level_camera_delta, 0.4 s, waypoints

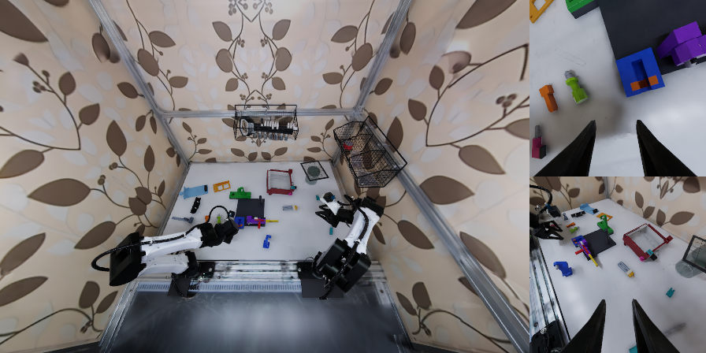R 245 681 352, -65 56 51, 62 1 79, 34. L -221 838 319, -1 86 51, 93 20 -31, 52. Camera 896, -2 77 64, 100 2 0

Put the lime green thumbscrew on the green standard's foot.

R499500500500499500501 L438518530534440476499
